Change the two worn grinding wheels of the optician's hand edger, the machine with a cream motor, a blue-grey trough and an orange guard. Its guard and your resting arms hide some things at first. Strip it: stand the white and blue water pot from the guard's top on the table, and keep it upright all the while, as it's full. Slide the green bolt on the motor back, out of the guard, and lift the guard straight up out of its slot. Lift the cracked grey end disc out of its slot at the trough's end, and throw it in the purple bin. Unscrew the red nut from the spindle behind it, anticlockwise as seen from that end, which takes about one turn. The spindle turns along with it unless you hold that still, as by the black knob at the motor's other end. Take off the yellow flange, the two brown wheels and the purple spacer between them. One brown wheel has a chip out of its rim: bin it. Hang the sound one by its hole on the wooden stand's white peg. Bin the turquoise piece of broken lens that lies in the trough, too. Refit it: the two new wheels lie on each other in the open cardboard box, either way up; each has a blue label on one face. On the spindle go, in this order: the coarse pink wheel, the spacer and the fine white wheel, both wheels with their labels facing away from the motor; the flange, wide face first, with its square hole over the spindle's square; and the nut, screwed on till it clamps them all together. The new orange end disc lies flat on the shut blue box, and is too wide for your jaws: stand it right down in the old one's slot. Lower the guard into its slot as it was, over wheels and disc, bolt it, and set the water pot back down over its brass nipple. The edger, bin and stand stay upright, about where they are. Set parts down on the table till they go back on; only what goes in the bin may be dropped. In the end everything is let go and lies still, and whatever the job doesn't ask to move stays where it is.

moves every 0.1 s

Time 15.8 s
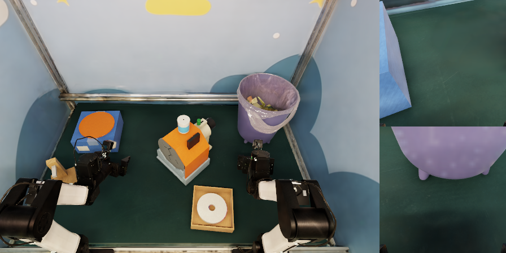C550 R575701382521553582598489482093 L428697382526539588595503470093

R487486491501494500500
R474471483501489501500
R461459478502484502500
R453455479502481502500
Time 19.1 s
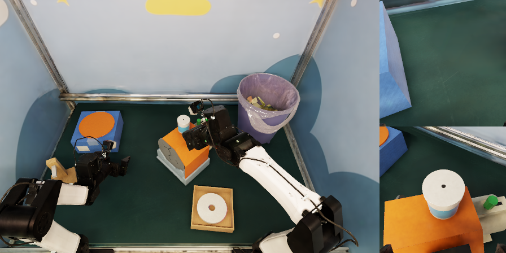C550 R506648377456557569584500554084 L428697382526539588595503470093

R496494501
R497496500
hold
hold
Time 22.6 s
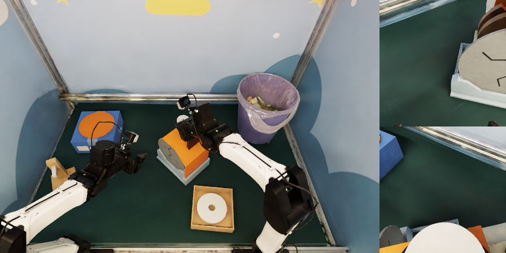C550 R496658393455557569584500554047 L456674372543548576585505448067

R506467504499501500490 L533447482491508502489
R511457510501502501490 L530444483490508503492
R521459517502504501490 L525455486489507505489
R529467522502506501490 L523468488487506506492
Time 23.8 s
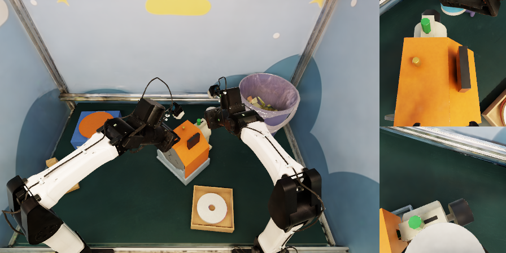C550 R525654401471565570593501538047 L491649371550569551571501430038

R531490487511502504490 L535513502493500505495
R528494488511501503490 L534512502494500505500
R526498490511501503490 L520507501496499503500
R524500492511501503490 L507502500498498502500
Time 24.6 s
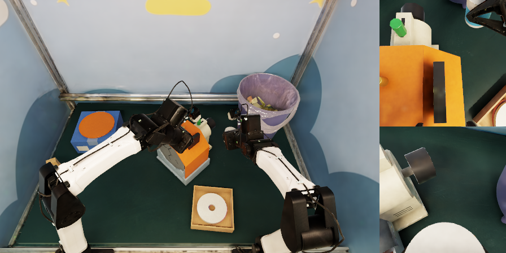C550 R545675391478566572596501528047 L503655372547576545570500428034

R516506502513502502490 L499493500
R514507504513502502490 L499496500
R512508505513502502490 L499498499
R511509507513503502490
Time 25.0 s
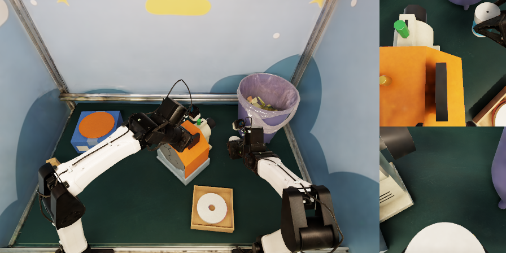C550 R551686388481565573597501523047 L502654372546576546571500429034

R510514508512504501490
R509521508511505501490
R506510508510504501490
R506508505510507502490
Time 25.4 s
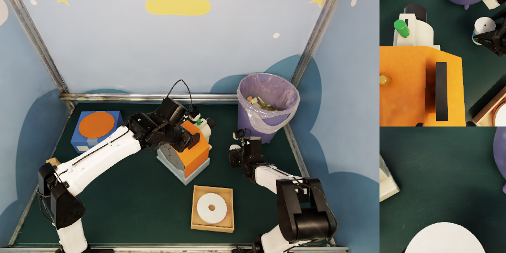C550 R553698386484565574598500520047 L502654372546576546571500429034

R504503504511508502490
R503507502511508502490
R502509501509507502490
R500505504509505502490
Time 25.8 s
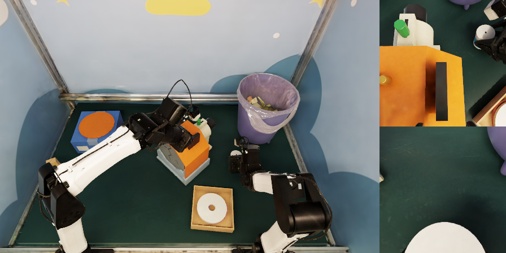C550 R555706384490564576599500514047 L502654372546576546571500429034

R499495507510504502490
R499492509510502502490
R498495507508501502490
R497498506506501502490
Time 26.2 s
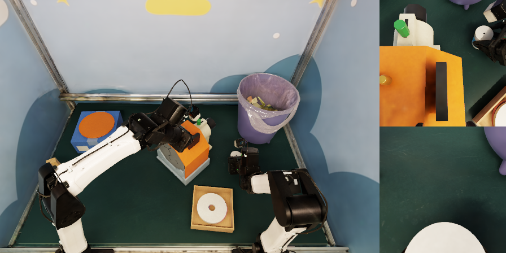C550 R555707385491560579599500512047 L502654372546576546571500429034

R498499504505501501490
R498501502504501501490
R498503500
R498505498
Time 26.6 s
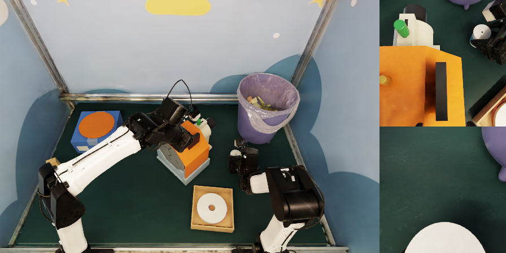C550 R555708387491557582599500511047 L502654372546576546571500429034

R498508497
R498507496
R498507495
R498508493
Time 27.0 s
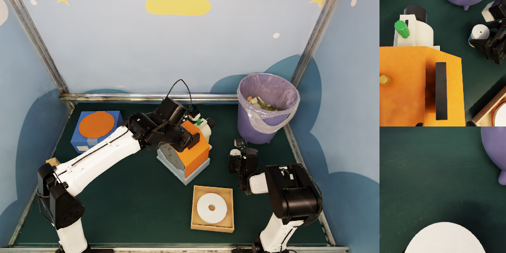C550 R555708388491555583599500511047 L502654372546576546571500429034

R498508493
R498508493497500500490
R498508493497499501490
R498508493496499501490
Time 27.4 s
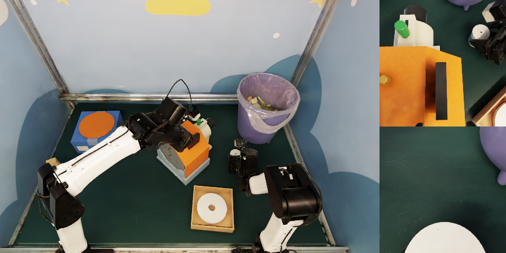C550 R555707388492554584599500510047 L502654372546576546571500429034

R499508494496499500490
R499508494496499500490
R499508494496499500490
R499507494496499500490
R499507494496499500490
R499507494496499500490
R499506495497499500490
R499506496
R499506496
R499505496
R499506496
R499505496
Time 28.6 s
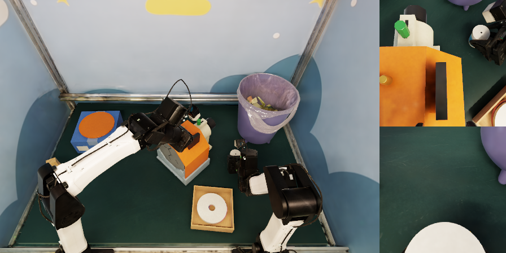C550 R555707387491555583599500510047 L502654371546576546571500429034

R500505497
R500505497
R500505497
R500505497
R500505497
R500505497
R500505497
R500505497498500500524
R500505497498500500524
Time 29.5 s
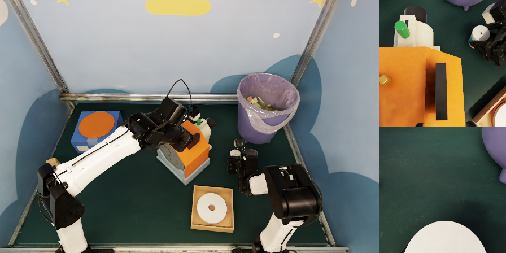C550 R555711385491559580599500511059 L502654372547576546571500429034

R500504497498500500521
R501483514508501500500
R501484514507502500500
R501484514507502500500
R503473506507502500500
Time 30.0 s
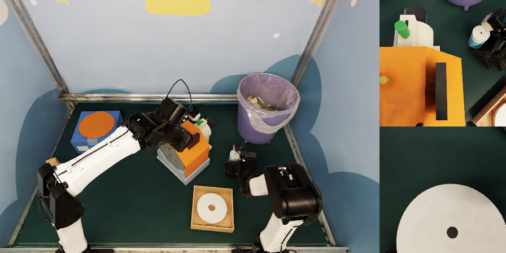C550 R555713383490562577599501512070 L502654372546576546571500429034

R505463498507502500500
R506453490508502500500
R507447488509502501500
R507445486507499498500
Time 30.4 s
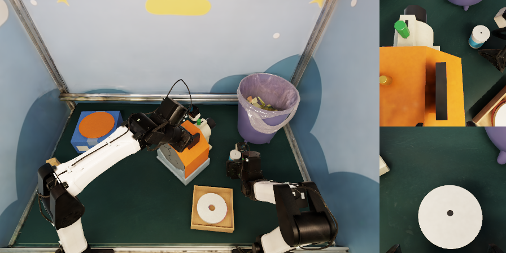C550 R555703378490561578599501512070 L502654372546576546571500429034

R507446484504496495500
R503446493502490491491
R500444506501485489491
R495454526500483489489
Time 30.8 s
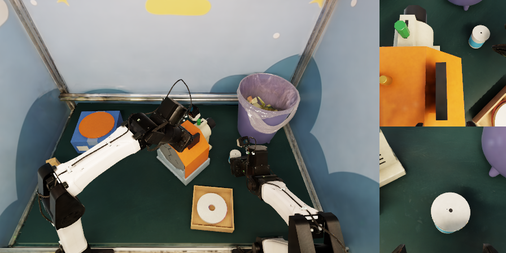C550 R555690375486564576597495522060 L502654372546576546571500429034

R491466536500482490494
R490479537500484492500
R487478537501483494494
R485468538503483496494
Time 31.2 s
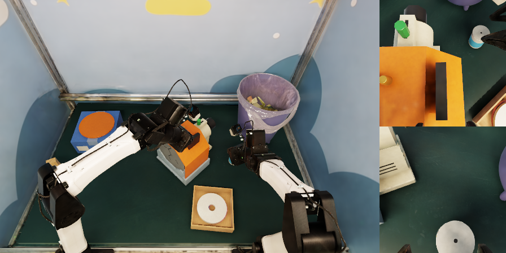C550 R550687384479572566592492538052 L502654372546576546571500429034

R483459541505483498500
R477447533505480500494
R472441522503478501495
R463437511501475502492
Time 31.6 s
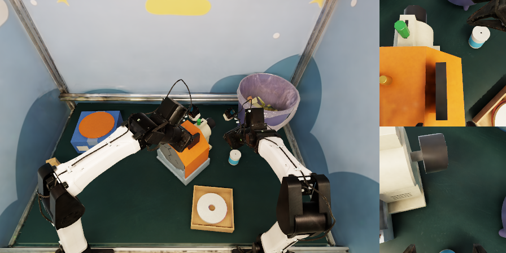C550 R545676393469573561585493552045 L502654372546576546571500429034

R456439504500474503494
R453459501499476503492
R457478501498479503495
R466490504498484502500
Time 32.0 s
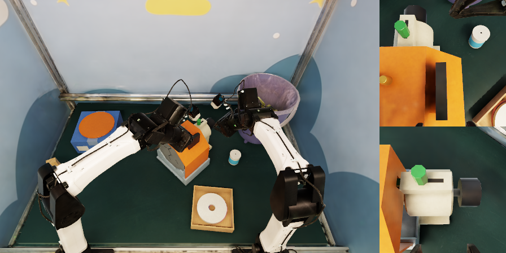C550 R531663395453574548570498572036 L502654372546576546571500429034

R474490507501488502500
R479486510504490503500
R482483511507492503500
R484482514508493503500
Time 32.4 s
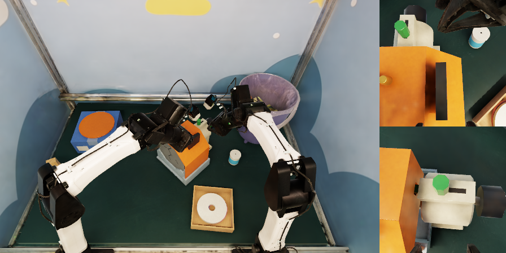C550 R525664395449576540564503577036 L502654372546576546571500429034

R485484514508494503500
R486484515508495503500
R487484515508495503500
R487483515508495503500
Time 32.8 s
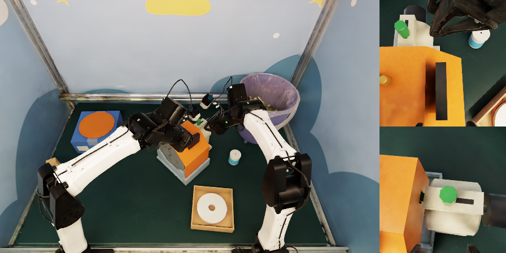C550 R522665396447576536561505579036 L502654372546576546571500429034

R488483515509495503500
R491483513509496503500
R493483512509497502500
R495483512509498502500
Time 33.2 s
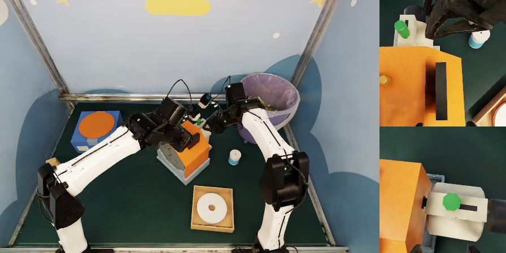C550 R520665397446576535560506580036 L502654372546576546571500429034

R495483512509498502500
R495483512509498502500
R496483513509498502500
R496485512509498502500
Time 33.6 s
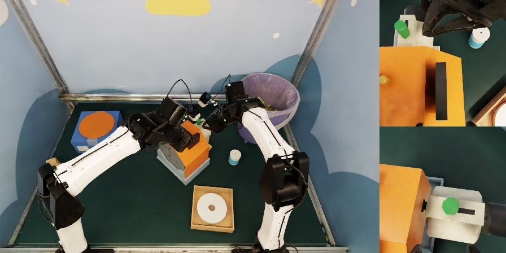C550 R520663398445575537559503581036 L502654372546576546571500429034

R497489510507498502500
R498494506504499501500
R499496504
R500498502
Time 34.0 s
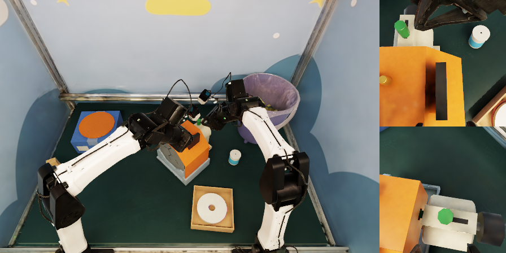C550 R519661400443572540558500582036 L502654372546576546571500429034

hold
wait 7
R493509504
R486516509500500501500
R482521512
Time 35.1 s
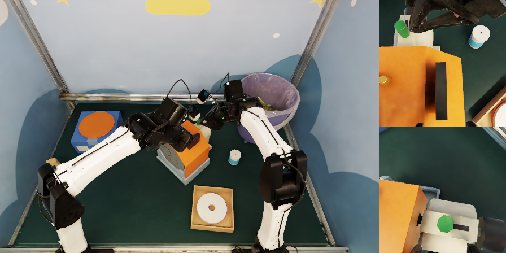C550 R518662401443572539557500582035 L502654372546576546571500429034

R482523513
R487520511
R491516510
R496511507
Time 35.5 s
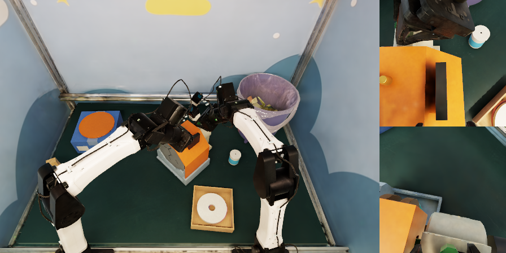C550 R512668404441571539555501583035 L502654372546576546571500429034

R499507504500503499500
R502506502500503499500
R502506501499503499500
R502507500499503499500
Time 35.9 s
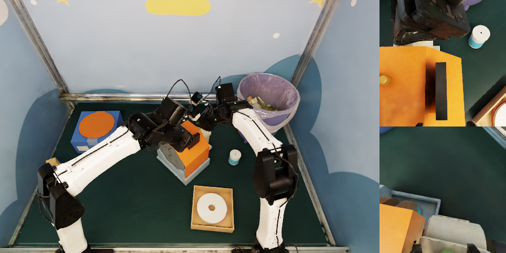C550 R511668405441571539556500583035 L502654372546576546571500429034

R502506500499502499500
R502505500
hold
R500500500500501499465
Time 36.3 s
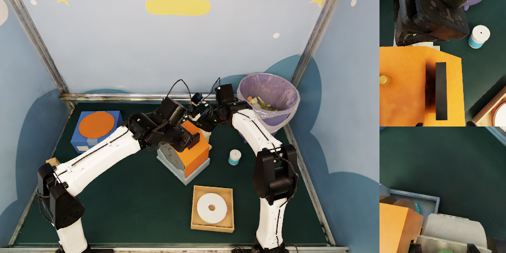C550 R512669405442571540557500582035 L502654372546576546571500429034

R500500500500501499465
R500500499500500500485
R500500499500500500484
R500500499500500500484
R505500504
R509500507
R512500510
R511500510
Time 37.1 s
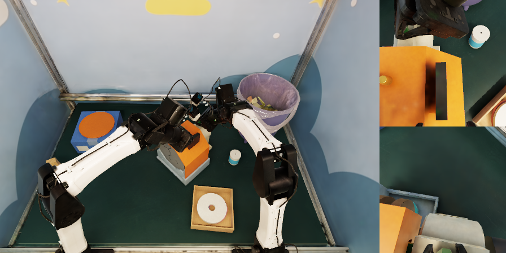C550 R512669406443572540557500582017 L502654372546576546571500429034

R512500512
R512500511
R512499511
R511500511
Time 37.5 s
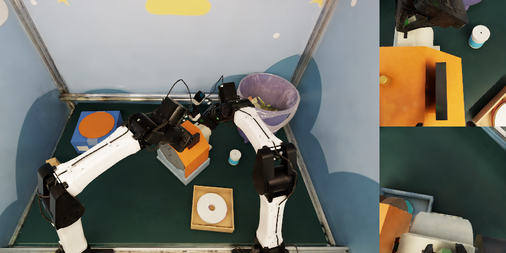C550 R514669408443572540557500582017 L502654372546576546571500429034

R511499511
R510500509
R507499507
R506500506
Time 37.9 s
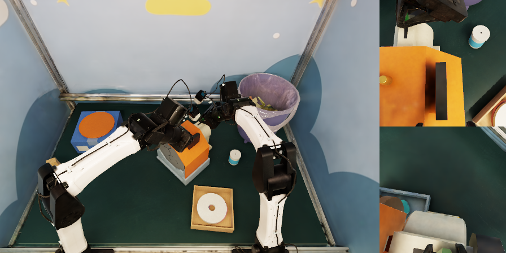C550 R516669409443572540557500582017 L502654372546576546571500429034

R506500506
R506499506
R506500506
R506500506
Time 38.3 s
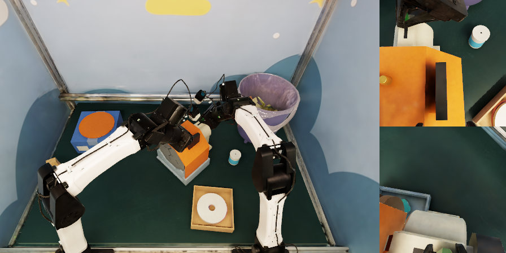C550 R516669409443572539557501582017 L502654372546576546571500429034

R506499506
R506499506
R505499506
R505499505
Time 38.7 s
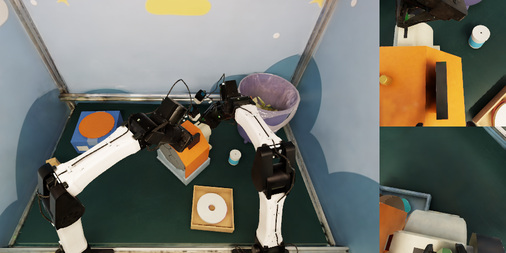C550 R516669409442572538556501583017 L502654372546576546571500429034

R505499505
R505499505
R505500505
R505499505
R505499505
R505499505
R505499505
R505500505
R505499505
R501499502 L505510507
R496499498 L510519514
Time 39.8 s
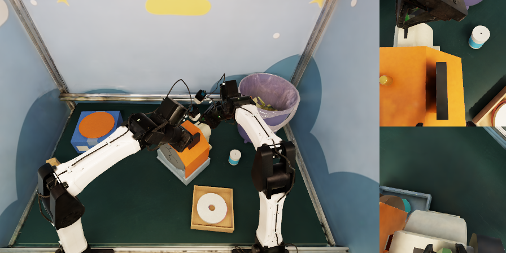C550 R516669409442572538556501583017 L502654372547575546571500429034

R497500498501502500514 L514526518499499500500
R497500499501502500512 L516533521
R507489493501502500511 L513530518
R514479484 L511523515
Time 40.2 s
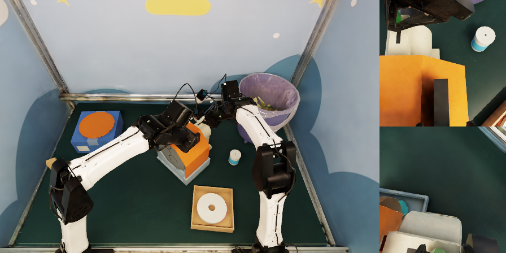C550 R517669410441571539557502582028 L507661376546576546571500429034

R515478483 L507514511
R525472479 L505510508
R533466476503503497500 L503509506
R542463475504503496500 L502510505
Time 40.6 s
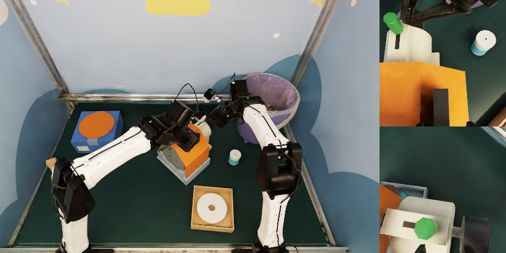C550 R526666409441571540559504581029 L508662377547575547570500429034

R540465472504502497500 L501510505
R530473467 L501510504
R524481463499497499500 L500506503
R509486466498496500500 L499501502
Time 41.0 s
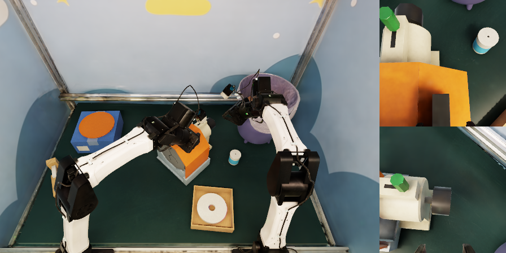C550 R542660406446570546564499577029 L509664378546576546571500429034

R497489470498495500500
R485489474498494500500 L499499501501499500466
R481490476498494500500 L499499501500499500466
R482489477498494500500 L499499500500499500487
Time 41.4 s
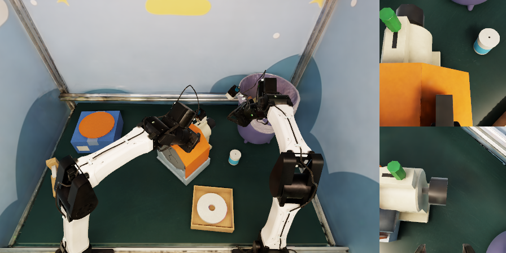C550 R545660405446570546565500576029 L509664378546576546571500429012

R482489478499494500500 L499499500500500500488
R484489480500495500500 L499499500500500500488
R489492486500497501500 L499499500500500500488
R495496493
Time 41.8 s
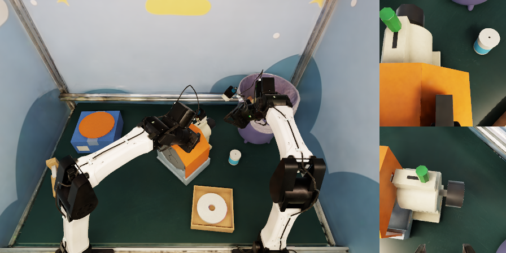C550 R540656399443570544561499580029 L509664378546576546571500429012

R499502499
R501505502
R501505502
R501505502 L500492499
R501505502 L500485499
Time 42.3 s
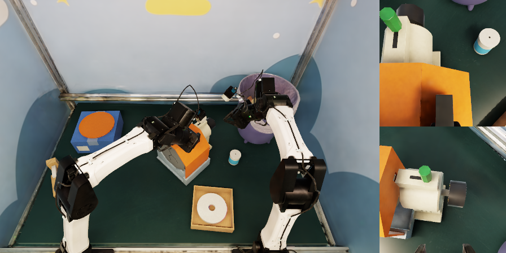C550 R540656399443570543560500580029 L509664378546576546571500429012

R501503503 L500477499
R501502503 L499471499
R501502503 L498466498
R500502503 L498466498
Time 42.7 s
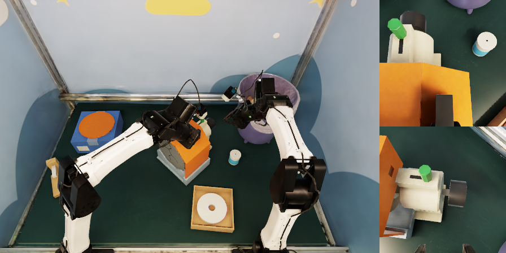C550 R540656399443570543560500580029 L509659378545576546571500430012

R501502503 L498463498
R501502503 L498460497
R500500502 L493458494498498494490
R500498501 L488456491496496487490
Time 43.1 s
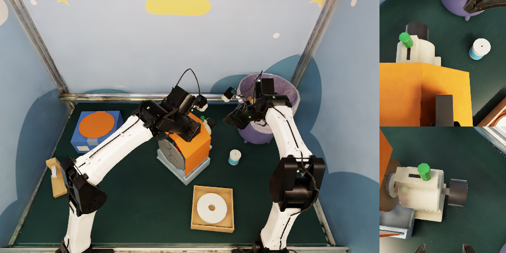C550 R540657399443571542560501580029 L508650378546577545572498430012

R500497501 L483457488493494482490
R500498501 L480450484492493477490
R500498501 L479439483494492472490
R500498501 L480434483495492470490
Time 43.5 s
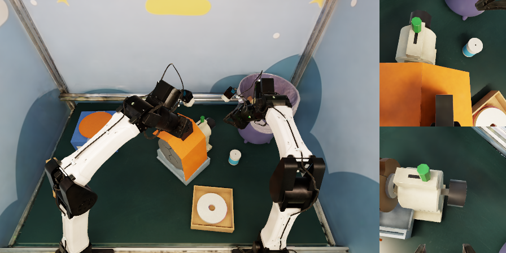C550 R540657399443571542560501580029 L501646377550577540577482438012

L480435491496492469490
L481438498497493468490
L478446507497493470490
L476449512498493471490
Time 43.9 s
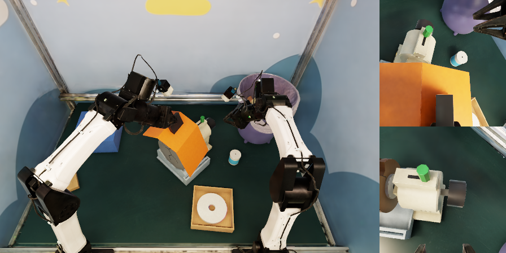C550 R540657400443570543561501580029 L489636378562567540577457454012

L486454508502497477490
L487456510503498478490
L486457512504499479490
L484458513505499479490
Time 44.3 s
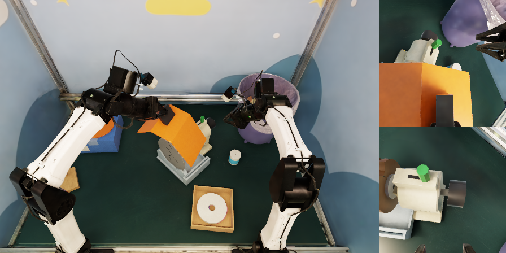C550 R540657400443570543561501579029 L483633384567561541574444462012

R490501490 L481460518507498482490
R479504480500501500500 L482463518508499484490
R471505471500502499500 L487463517509501485490
R468500468502503499500 L487468521509501486490
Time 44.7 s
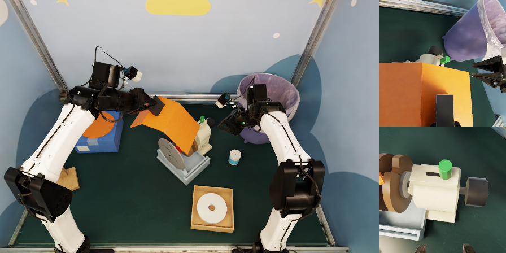C550 R533661393442572539560504580029 L472630392570554547570436470012

R471495471504505499500 L486474526508501487490
R477497476504506499500 L488479528507501488490
R477500477503507499500 L488482531508501489490
R476503477503508499500 L488479531510501490490
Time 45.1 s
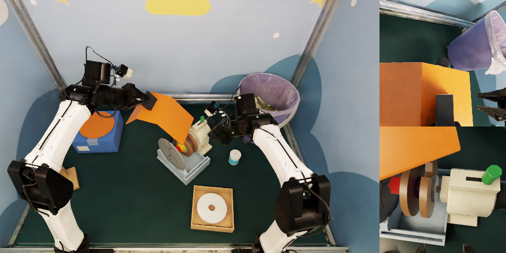C550 R523661383443571541561503579029 L464634402570551549568430476012

R477503477503507499500 L490473528512502490490
R477501477503508499500 L490472530513502491490
R477500478504508500500 L490474531513502491490
R479501479503508500500 L492476529513502492490
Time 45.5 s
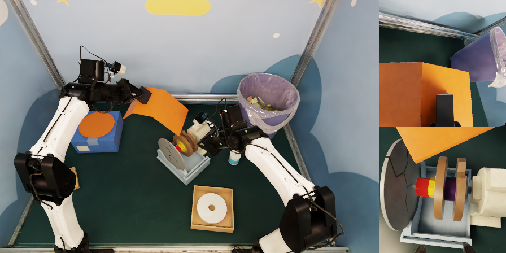C550 R513664373445572542563503577029 L457636412570547553566428477012

R478502478503508500500 L492482530513501493490
R478502478503509500500 L493484532513501493490
R479502479503509500500 L494482531514501493490
R479505485503509500500 L495485533515501494490
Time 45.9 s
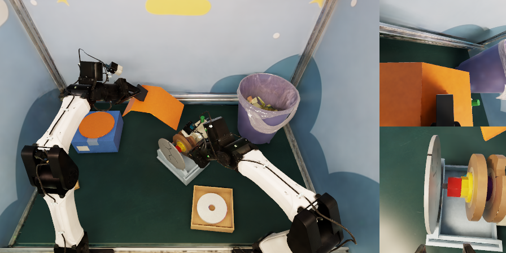C550 R503666364446572543565503576029 L452642422569545556565427479012

R480508493504509500500 L496488534516500494490
R484509498504508500500 L499484529516501495490
R487513507503507500500 L504491527516501495490
R488517516503506500500 L509498527515500495490
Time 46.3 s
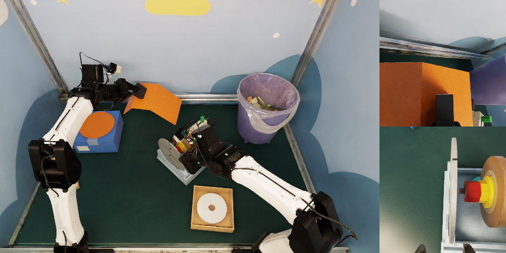C550 R497668360447571546567503574029 L450647430568541560564426478012

R489520519503505499500 L510501525514500496490
R487525519502504499500 L515509524513499496490
R485525520503503499500 L517512523513499496490
R486521519503502500500 L519506519513499496490
